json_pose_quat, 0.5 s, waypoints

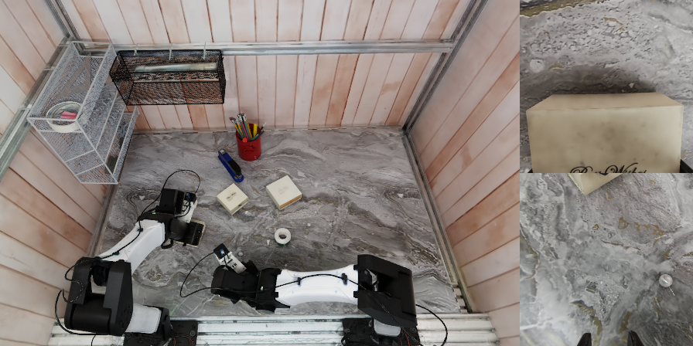R 147 103 74, 49 39 -78, 64 -77 1, 25. L 293 259 34, 32 -8 -95, -26 -97 -1, 77. Camera -105 7 968, 56 1 -83, -1 -100 -2
{"right": {"position": [0.147, 0.103, 0.074], "rotation": [0.108, -0.886, -0.322, -0.315], "gripper": 0.025}, "left": {"position": [0.293, 0.259, 0.034], "rotation": [0.017, 0.978, -0.130, 0.163], "gripper": 0.077}}

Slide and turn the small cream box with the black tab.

{"right": {"position": [0.147, 0.104, 0.075], "rotation": [0.108, -0.886, -0.323, -0.314], "gripper": 0.026}, "left": {"position": [0.295, 0.249, 0.044], "rotation": [0.003, 0.986, -0.025, 0.166], "gripper": 0.075}}
